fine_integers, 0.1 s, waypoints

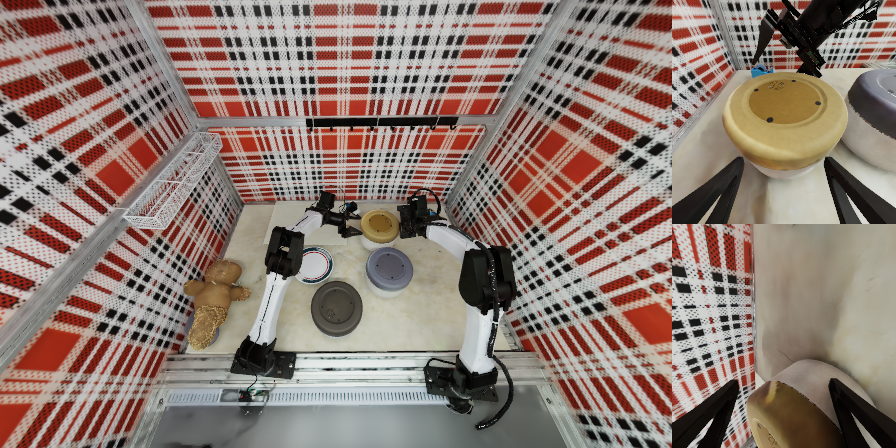R 560 -178 108, 68 7 -73, -71 -18 -68, 92. L 526 13 100, 6 -93 -36, -100 -6 -1, 85. Camera -49 62 796, 64 6 -77, 8 -100 -1
55956,-17787,10817,-19563,15904,-7011,9186,52593,1308,10006,15277,-14442,10595,8480

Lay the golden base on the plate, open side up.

56125,-15721,11782,-19241,15357,-6628,9254,51162,-961,10200,14778,-14439,10324,8638
